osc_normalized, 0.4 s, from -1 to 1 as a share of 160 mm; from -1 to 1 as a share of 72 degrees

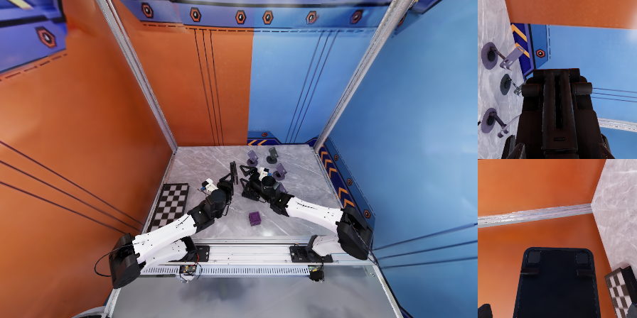R 314 40 258, 73 67 -13, -16 -2 -99, 93. L 280 97 266, 95 -28 -14, 15 0 99, 48. Camera -114 55 885, 64 0 -76, 0 -100 0

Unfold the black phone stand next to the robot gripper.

[0.000, 0.000, 0.000, 0.000, 0.000, 0.000, -0.99, -0.104, -0.123, 0.000, 0.000, 0.000, -0.063, 0.31]
